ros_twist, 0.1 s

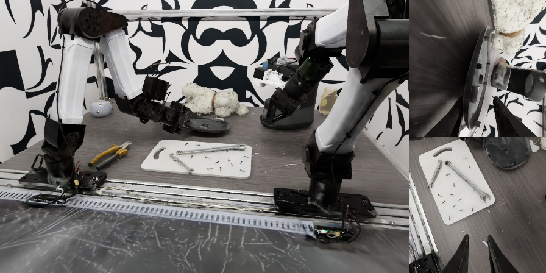R 200 -200 136, 23 50 -84, 91 -42 0, 28. L 368 57 45, 67 -60 -44, 33 -29 90, 43. Camera -550 -138 393, 91 15 -39, 16 -99 0

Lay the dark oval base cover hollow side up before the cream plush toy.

right_twist: {linear: {x: 0.000, y: 0.000, z: 0.000}, angular: {x: 0.00, y: 0.00, z: 0.00}}
right_gripper: {position: 0.028}
left_twist: {linear: {x: -0.108, y: 0.087, z: 0.022}, angular: {x: 0.16, y: 0.16, z: -0.01}}
left_gripper: {position: 0.044}
